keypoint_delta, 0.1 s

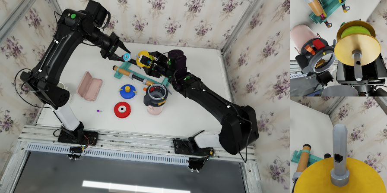R 19 559 519, -69 25 68, 40 -65 65, 60. L -78 500 492, 72 70 3, 59 -63 50, 38. Camera 839, 2 87 50, 100 -2 0

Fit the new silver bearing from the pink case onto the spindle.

R500500500504493507495507493 L519500506508484501525480500
